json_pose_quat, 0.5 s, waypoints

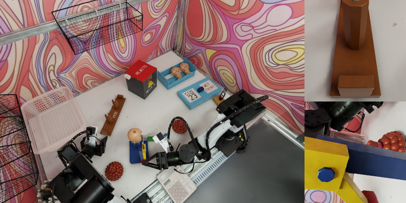R 110 140 113, 50 85 -17, 16 -29 -94, 55. L 368 257 51, 57 -68 -46, -76 -65 1, 58. Camera -49 218 805, 48 -33 -81, -59 -81 -1
{"right": {"position": [0.110, 0.140, 0.113], "rotation": [0.588, -0.761, 0.092, -0.258], "gripper": 0.055}, "left": {"position": [0.368, 0.257, 0.051], "rotation": [0.221, 0.778, -0.354, 0.469], "gripper": 0.058}}

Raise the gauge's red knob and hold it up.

{"right": {"position": [0.111, 0.141, 0.182], "rotation": [0.632, -0.733, 0.210, -0.139], "gripper": 0.056}, "left": {"position": [0.369, 0.257, 0.050], "rotation": [0.223, 0.777, -0.354, 0.469], "gripper": 0.059}}
